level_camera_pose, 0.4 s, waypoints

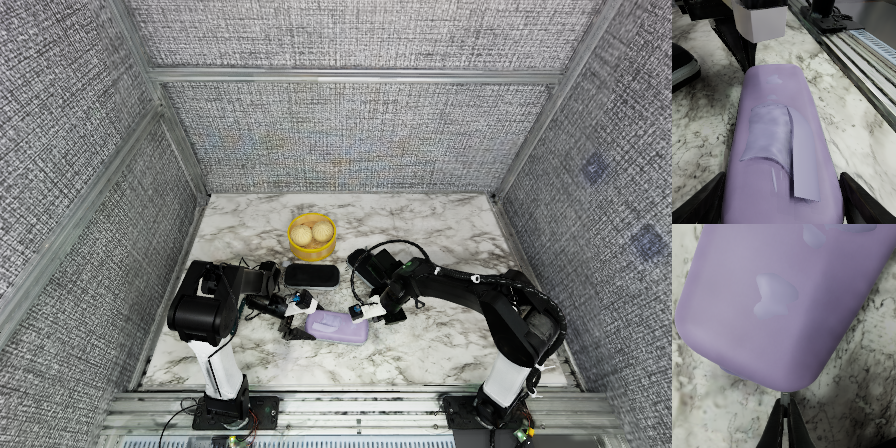R 120 850 350, -29 95 -9, -33 -1 94, 4. L -54 839 334, 88 43 -21, -23 -1 -97, 82. Camera 877, 0 77 64, 100 0 0
R530713338471595491467499594004 L486710334588543479477499403082

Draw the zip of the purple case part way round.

R529713330467594503508499600000 L486711334586546479477499403061
